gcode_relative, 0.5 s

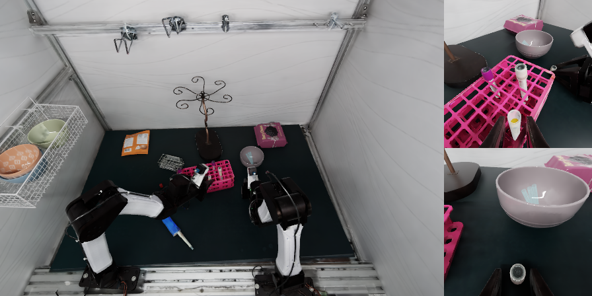R 419 -198 12, 90 16 -40, 18 -98 1, 33. L 366 -15 84, 72 -58 -38, -63 -78 0, 26. Camera -112 -110 876, 64 5 -77, 6 -100 -1

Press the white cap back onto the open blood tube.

T1 G91 G1 X-0.7 Y1.5 Z-0.4 A0.0 B0.0 C0.0 S33.7
T2 G91 G1 X0.0 Y-0.2 Z-0.6 A-0.6 B0.4 C0.2 S25.1
